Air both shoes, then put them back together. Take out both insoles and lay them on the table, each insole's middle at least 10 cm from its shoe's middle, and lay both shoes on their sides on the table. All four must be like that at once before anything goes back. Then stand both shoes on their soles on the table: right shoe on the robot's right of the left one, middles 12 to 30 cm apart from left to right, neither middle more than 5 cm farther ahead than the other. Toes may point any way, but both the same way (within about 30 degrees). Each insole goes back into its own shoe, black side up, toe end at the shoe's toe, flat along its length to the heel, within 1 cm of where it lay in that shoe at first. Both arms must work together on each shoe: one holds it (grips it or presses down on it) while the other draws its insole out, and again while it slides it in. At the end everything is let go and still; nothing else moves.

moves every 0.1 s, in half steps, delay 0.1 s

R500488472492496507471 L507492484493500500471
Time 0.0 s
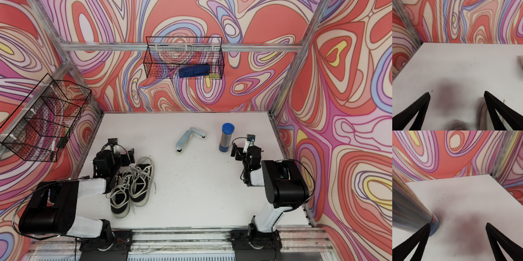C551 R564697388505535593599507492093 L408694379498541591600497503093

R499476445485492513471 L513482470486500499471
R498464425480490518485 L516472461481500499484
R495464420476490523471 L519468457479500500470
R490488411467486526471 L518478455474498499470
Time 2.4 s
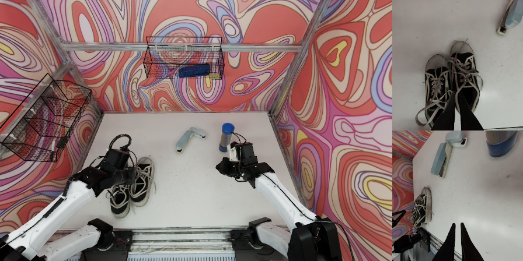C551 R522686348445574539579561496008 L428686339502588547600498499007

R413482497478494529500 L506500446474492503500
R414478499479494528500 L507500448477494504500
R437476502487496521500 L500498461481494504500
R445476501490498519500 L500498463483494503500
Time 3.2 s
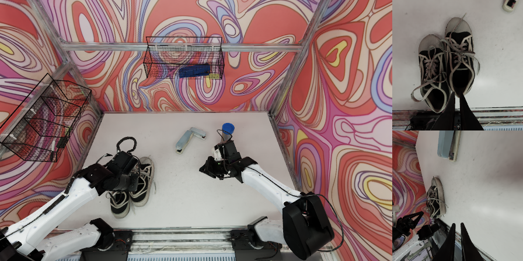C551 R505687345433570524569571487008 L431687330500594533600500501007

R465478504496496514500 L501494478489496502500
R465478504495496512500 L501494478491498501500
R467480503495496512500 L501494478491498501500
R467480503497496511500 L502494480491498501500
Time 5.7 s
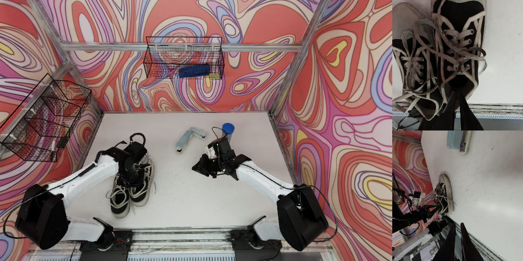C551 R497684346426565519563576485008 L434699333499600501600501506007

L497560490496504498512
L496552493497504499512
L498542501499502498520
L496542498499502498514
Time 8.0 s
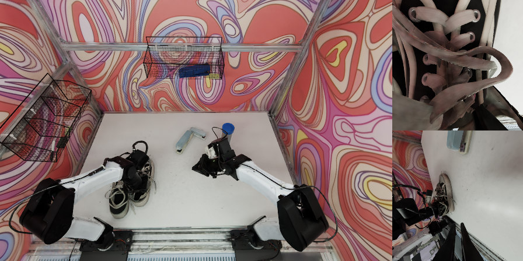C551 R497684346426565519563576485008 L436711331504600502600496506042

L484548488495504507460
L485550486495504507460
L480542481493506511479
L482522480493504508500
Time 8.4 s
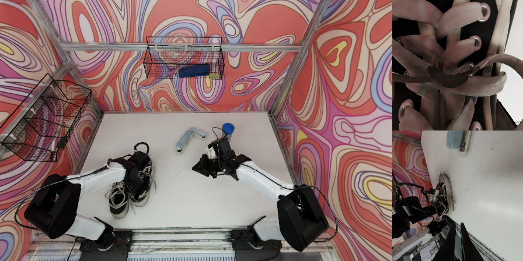C551 R498684346426565519563576485008 L436714332504600502600496506000

L482524480493504508500
L480524481493504508500
L480524481493504508500
L481524479493504508500
L481524479493502508500
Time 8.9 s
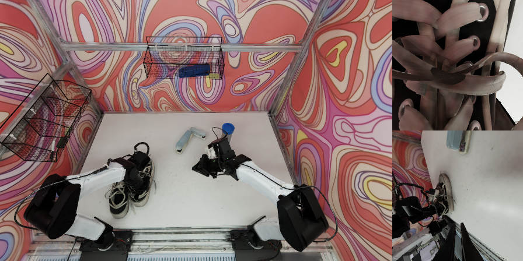C551 R498684346426565519563576485008 L436714332504600502600496505000

L481524479493502508500
L481524479492502509500
L481524479492502509500
L481524479492502509500
L481524479492502509500
L478508482493502508516
L475494484493502508516
L470480487493502508529
L464470493494500513517
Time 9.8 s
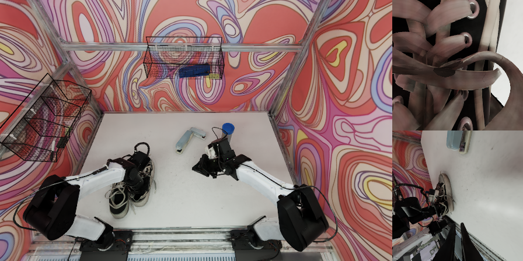C551 R498684346426565519563576485008 L436714331505600501600495504022

L469474499497500511531
L477482504501500509523
L481488507504500507513
L487490510
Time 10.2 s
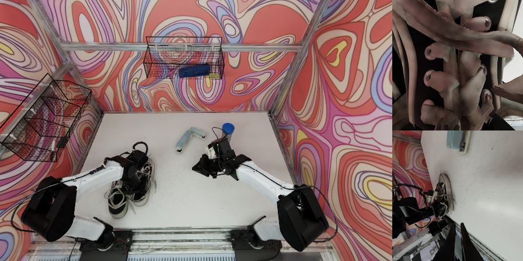C551 R498684346426565519563576485008 L434711329502600497600498505052

L488492511
L490492510
L491504508
L493514504
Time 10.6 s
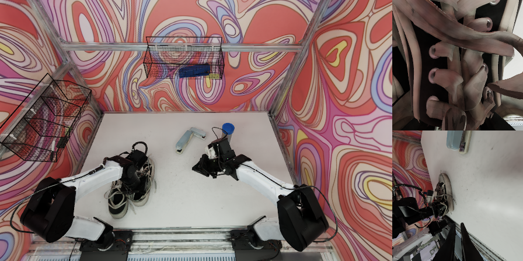C551 R498684346426565519563576485008 L433711330502600498600498504053

L495520503
L493526500502500503491
L495532499502500503491
L496534498501500502494
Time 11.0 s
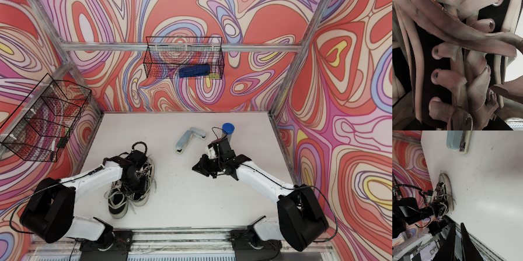C551 R498684346426565519563576485008 L433712330501600499600499504044

L501536497
L502540496
L502540496
L500536496
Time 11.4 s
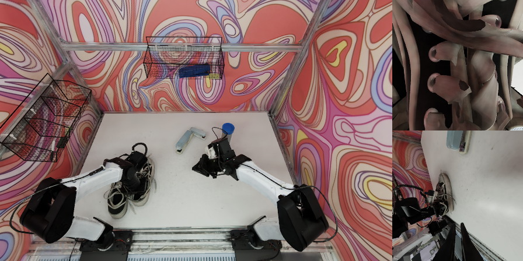C551 R498684346426565519563576485008 L433713330502600500600498504043

L498534497
L498532497
L497532495
L497530495498500504460
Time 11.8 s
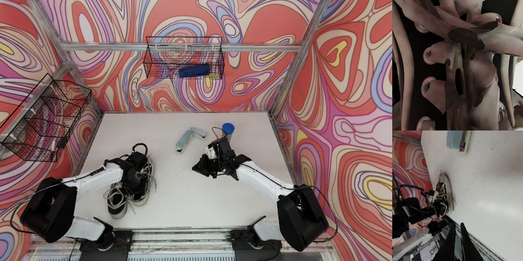C551 R498684346426565519563576485008 L433713330502600500600498504043

L497530495498500504460
L499526494497500502478
L500500500500500500505
L500500500500500500505
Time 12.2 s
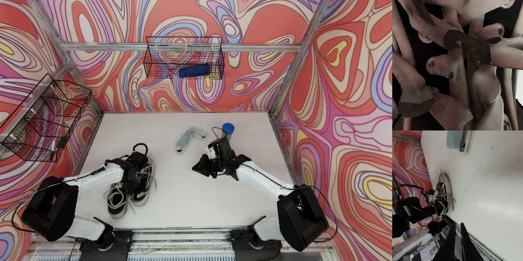C551 R498684346426565519563576485008 L433714331500600502600500504000

L500500500500500500505
L501500502500500500505
L501500502500500500505
L501500502500500500505
L505490501500498500516
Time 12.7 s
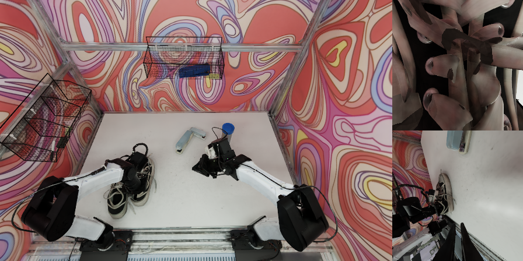C551 R498684346426565519563576485008 L433714331500600502600500503000

L509480504497498499516
L512472505497498499525
L516470504496498498517
L514480501496498498531
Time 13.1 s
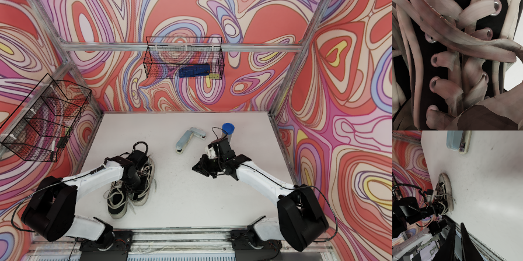C551 R498684346426565519563576485008 L433711332499600500600501504031

L512490500496498498522
L511498498498498497512
L511500498
L512502500
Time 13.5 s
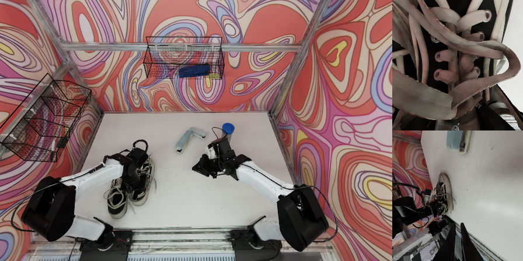C551 R498684346426565519563576485008 L433709332499600499600501504052

L512502500
L511514498
L510524494
L509530492
L507536492498498497493
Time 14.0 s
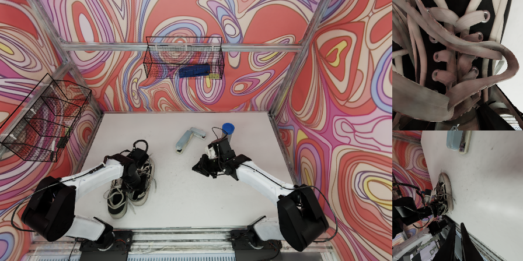C551 R498684346426565519563576485008 L433710332498600500600502505052

L506538490498500497493
L505538488
L501540486
L501544486
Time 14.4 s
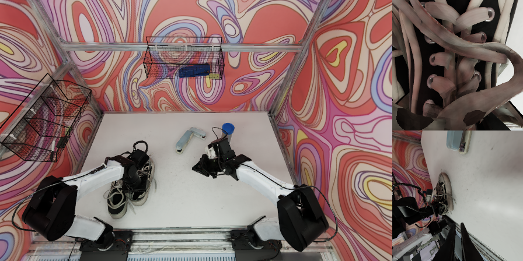C551 R498684346426565519563576485008 L434712332499600501600500506045

L502548483
L502546483495502499500
L502544483493502500500
L502542483493504500500
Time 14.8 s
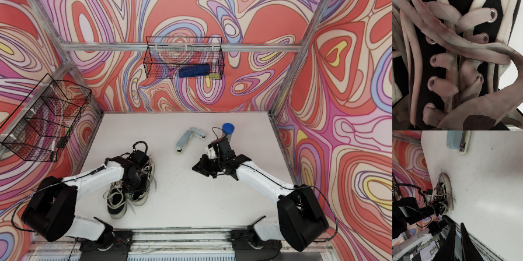C551 R498684346426565519563576485008 L433712332499600502600500507045

L501542481493504500500
L502542483493504500500
L501542481493504500500
L502542483493504500500
L502542483493504500500
L502542483492504498500
L501542481492504498500
L502542483493504500500
L502542483493504500500
L502538483493504500500
L504536484493504500500
L505534485492504498495
L508532486492504498495
L506532487493504500500
L505528485493506500500
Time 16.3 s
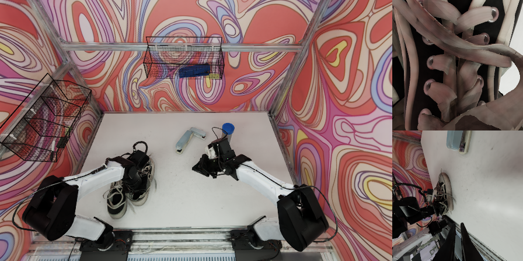C551 R498684346426565519563576485008 L434713332500600502600500507040

L505528485493506500500
L505528485493506500500
L505528485493506500500
L505528485493504500500
L505528485493504500500
L505528485493504500500
L503512489493506500500
L503494494493506500500
L502478496493506500494
L503460501495506499494
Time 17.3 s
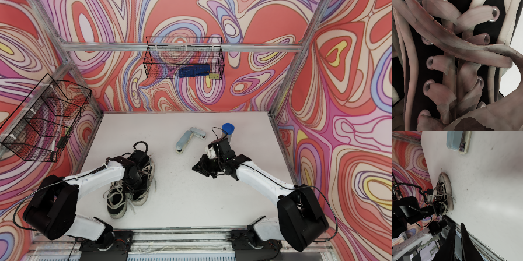C551 R498684346426565519563576485008 L434712332499600501600501507037

L500440500496504498484
L501426497496504498487
L498418489499504498483
L494420478498504501489
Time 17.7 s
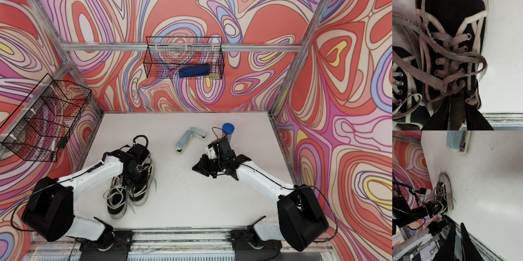C551 R498684346426565519563576485008 L436701336501600504600499506017

L494436469511502503492
L493448465521502504500
L496456465532500507500
L492464470536496507500
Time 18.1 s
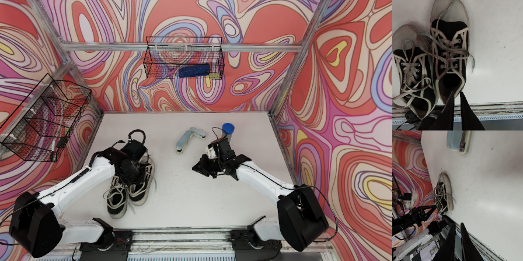C551 R498684346426565519563576485008 L437690334503598517600496502009

L488484479523494508500
L482498489511492507500
L484508496502492508500
L485512495500494507500
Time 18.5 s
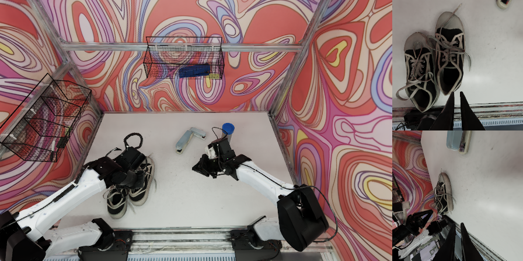C551 R498684346426565519563576485008 L437686331502596528600497503009

L487512494499496505500
L489514493496498505500
L492510493
L495506496
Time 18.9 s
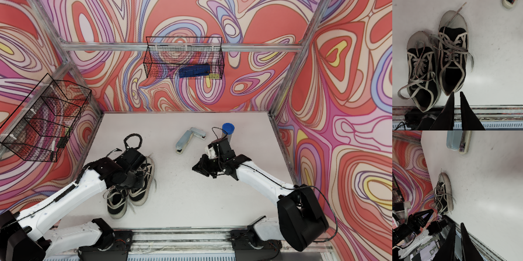C551 R498684346426565519563576485008 L436687331500596527600499504009

L496504498
L498502497
hold
hold
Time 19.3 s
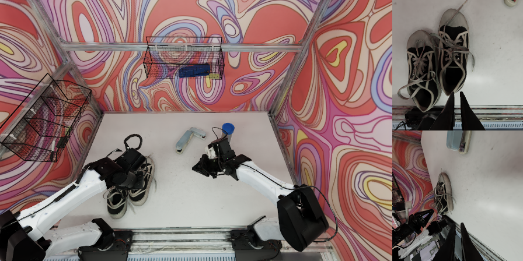C551 R498684346426565519563576485008 L436688331499596527600500504009

L493516504487502501500
L488532511472506500500
L487544517460508498500
L496542516455514494500
L507536512468516488500
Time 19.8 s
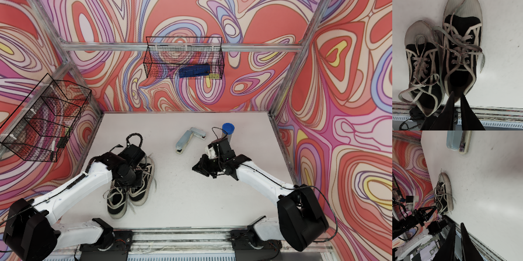C551 R498684346426565519563576485008 L431695333495599509600505506009

L511538503479514487500
L511542496489512488500
L510552494495508491500
L511548496498506492510
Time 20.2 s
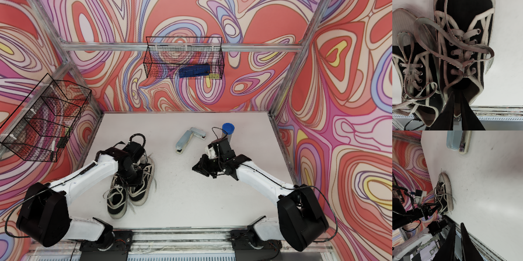C551 R498684346426565519563576485008 L430702332497600500600504501009

L515540503500504493510
L518532508502504492519
L520532507500504493513
L516522504500502493521
